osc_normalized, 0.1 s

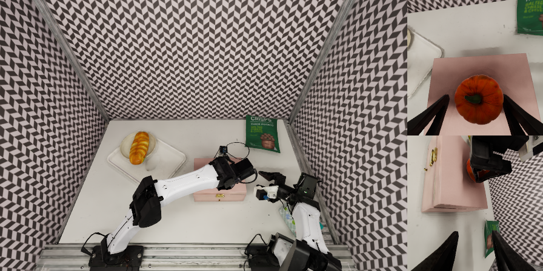R 261 -276 139, 66 61 -43, 60 -9 79, 54. L 299 -102 142, 61 7 -79, 0 -100 -9, 89. Camera -104 -41 894, 63 1 -78, 0 -100 -1

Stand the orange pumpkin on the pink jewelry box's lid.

[0.000, 0.000, 0.000, 0.000, 0.000, 0.000, -0.20, -0.068, -0.013, 0.084, -0.009, 0.000, -0.003, -0.99]
